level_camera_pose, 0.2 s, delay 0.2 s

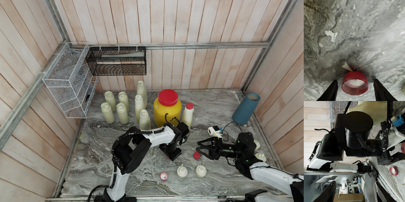R 196 720 346, -98 6 19, 6 100 2, 62. L 71 895 384, 0 100 0, 66 0 -75, 58. Camera 911, -2 75 66, 100 3 0
R549680336402506519506600502062 L518724346500600500566500425058

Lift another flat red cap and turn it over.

R549680336402505519506600503061 L518724346501600501566500425052
